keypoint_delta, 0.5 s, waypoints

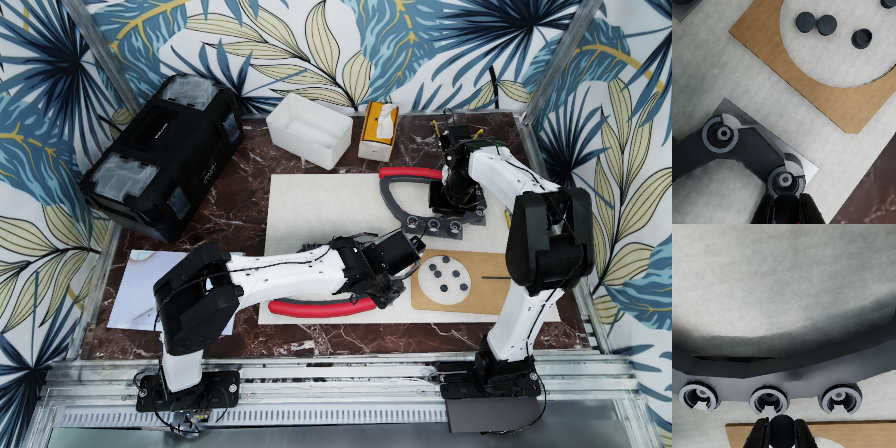R 249 812 488, -3 100 7, 99 4 -13, 17. L 105 806 310, 35 90 25, 59 0 -81, 17. Camera 887, -1 87 49, 100 1 0

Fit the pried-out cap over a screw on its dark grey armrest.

R577524501500456617491456628 L503522500490502505499502492
